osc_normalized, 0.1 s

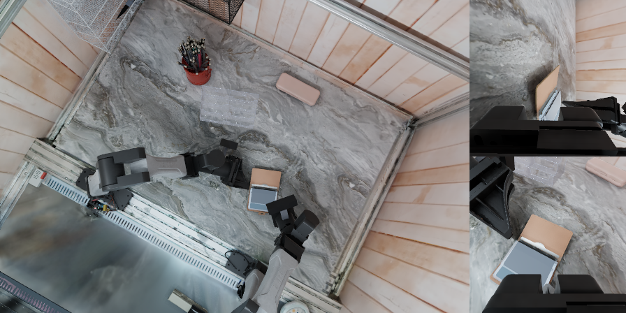R 238 -269 24, 51 52 -69, 74 -68 3, 0. L 244 -139 29, 25 -86 -45, -5 -48 88, 13. Camera 188 -124 1182, 12 6 -99, 47 -88 0

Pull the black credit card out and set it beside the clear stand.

[0.000, 0.000, 0.000, 0.000, 0.000, 0.000, 1.00, 0.001, 0.000, 0.003, 0.000, 0.000, 0.000, 0.63]
